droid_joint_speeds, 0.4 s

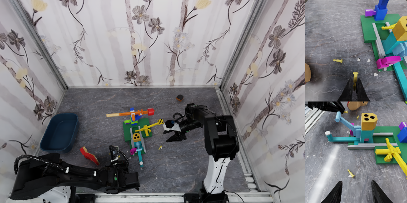R joints 6 111 71 -59 -54 -103, 298 -141 90, -18 79 -58, 98 22 -1, 44. L joints -78 89 37 -34 -53 -86, 181 110 65, 80 11 -59, 14 -99 0, 4. Camera -128 -65 903, 64 0 -77, 0 -100 0

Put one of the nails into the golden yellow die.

[0.00, 0.00, 0.00, 0.00, 0.00, 0.00, 0.52, 0.07, -0.12, 0.05, -0.20, 0.05, 0.72, 1.00]
